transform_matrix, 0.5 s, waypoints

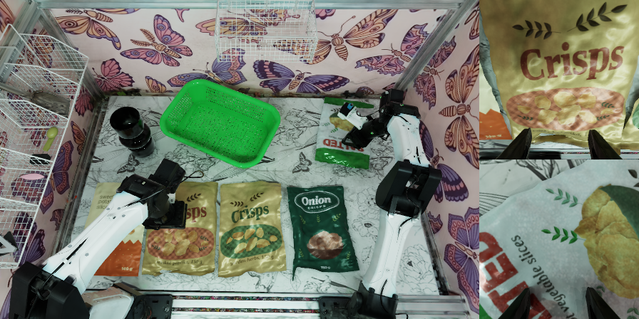R 550 -368 29, 27 33 -90, 74 -68 -3, 54. L 220 212 102, 0 -2 -100, 1 -100 2, 53. Camera 19 14 897, 45 1 -89, 1 -100 0
right matrix: 0.623 0.735 0.267 0.550 0.657 -0.677 0.331 -0.368 0.425 -0.030 -0.905 0.029; gripper: 0.054
left matrix: 1.000 0.011 0.000 0.220 0.011 -1.000 -0.017 0.212 0.000 0.017 -1.000 0.102; gripper: 0.053

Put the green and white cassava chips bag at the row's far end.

right matrix: 0.618 0.735 0.279 0.552 0.659 -0.678 0.325 -0.370 0.428 -0.017 -0.904 0.019
left matrix: 1.000 0.013 0.003 0.221 0.013 -1.000 -0.021 0.211 0.003 0.021 -1.000 0.102; gripper: 0.054
